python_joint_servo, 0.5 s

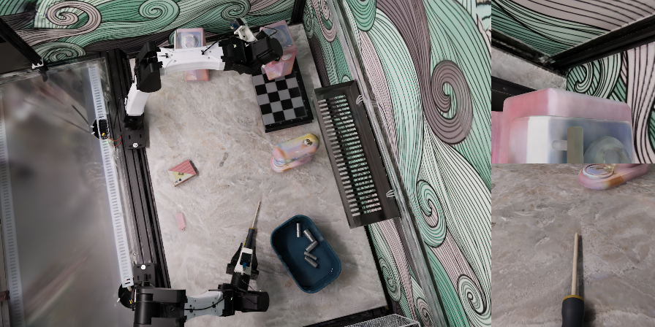R joints -8 107 46 -1 -67 -58, 355 -198 83, 32 88 -34, 94 -35 -2, 39. L joints 4 116 107 -42 -46 -100, 495 457 245, 39 75 -54, 68 16 71, 7. Camera 343 -236 1417, 3 23 -97, 99 -13 0
right.servo_j([-0.147, 1.865, 0.806, -0.012, -1.170, -1.006])
right.gripper.move(0.039)
left.servo_j([0.070, 2.022, 1.860, -0.739, -0.807, -1.743])
left.gripper.move(0.007)

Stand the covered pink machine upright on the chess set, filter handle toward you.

right.gripper.move(0.040)
left.servo_j([0.071, 2.026, 1.868, -0.755, -0.797, -1.738])
left.gripper.move(0.000)
